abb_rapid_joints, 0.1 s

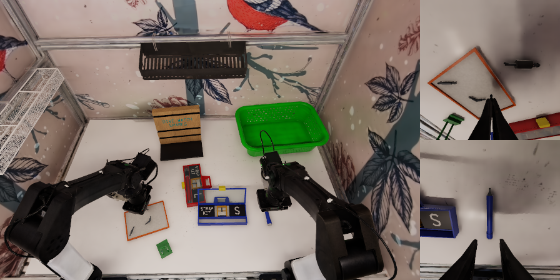R joints 11 83 51 -55 1 6, 234 -264 67, 3 -1 -100, 7 -100 1, 34. L joints -25 96 58 -50 0 -99, 255 188 43, 1 -1 -100, 96 -27 1, 4. Camera -116 -58 876, 63 0 -77, -2 -100 -1
T_ROB_R: MoveAbsJ [10.6,83.1,50.7,-54.8,0.8,6.4], vmax, fine, tool0;
T_ROB_R: g_MoveTo 33.5;
T_ROB_L: MoveAbsJ [-25.0,96.1,57.6,-50.5,0.0,-99.2], vmax, fine, tool0;
T_ROB_L: g_MoveTo 3.7;

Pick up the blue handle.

T_ROB_R: MoveAbsJ [10.8,85.0,49.7,-55.2,0.1,6.6], vmax, fine, tool0;
T_ROB_R: g_MoveTo 32.2;
T_ROB_L: g_MoveTo 0.0;
